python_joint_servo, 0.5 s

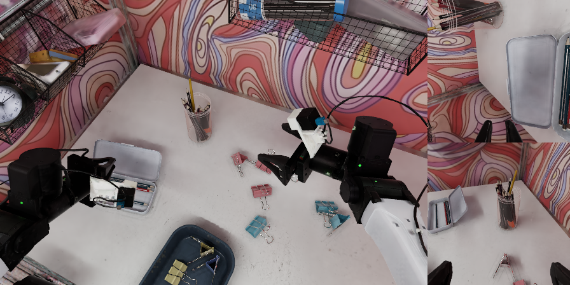R joints 18 120 95 -8 -55 -27, 476 -8 215, 22 92 -32, 97 -24 -2, 94. L joints 6 50 30 -14 4 94, 300 324 167, 82 1 -57, -57 -1 -82, 12. Camera 135 -10 722, 48 21 -85, 40 -92 0
right.servo_j([0.318, 2.101, 1.658, -0.140, -0.952, -0.468])
right.gripper.move(0.094)
left.servo_j([0.111, 0.873, 0.517, -0.251, 0.064, 1.638])
left.gripper.move(0.012)

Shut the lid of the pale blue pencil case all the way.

left.servo_j([0.096, 0.919, 0.571, -0.455, 0.042, 1.645])
left.gripper.move(0.011)
